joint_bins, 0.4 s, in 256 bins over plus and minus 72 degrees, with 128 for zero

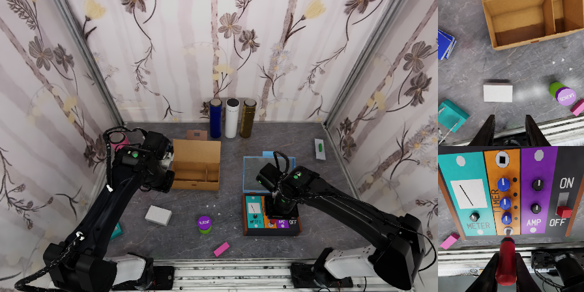R joints 43 79 66 -75 0 47, 164 -147 142, 0 2 -100, -7 -100 -2, 20. L joints -15 75 78 -78 1 0, 250 238 211, 24 -6 -97, -26 -96 0, 35. Camera -116 62 882, 62 -2 -78, -1 -100 1

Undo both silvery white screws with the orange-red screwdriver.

127 129 129 128 127 84 19 128 128 128 128 128 128 89
